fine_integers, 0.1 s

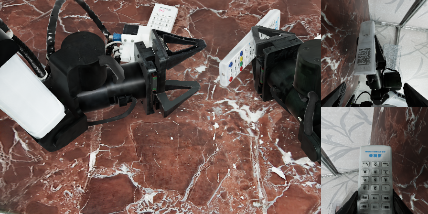R 390 -77 88, 82 48 -30, -25 -15 -95, 49. L 293 21 127, 49 -87 -9, 18 0 98, 88. Camera -107 -4 700, 49 10 -87, 19 -98 0
39040,-7680,8769,-16816,9605,-7129,4940,29275,2101,12748,15707,5514,2747,8822

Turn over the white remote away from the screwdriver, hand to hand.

39245,-7931,11129,-15085,9538,-7108,748,29234,2158,12723,15743,5548,2778,8748
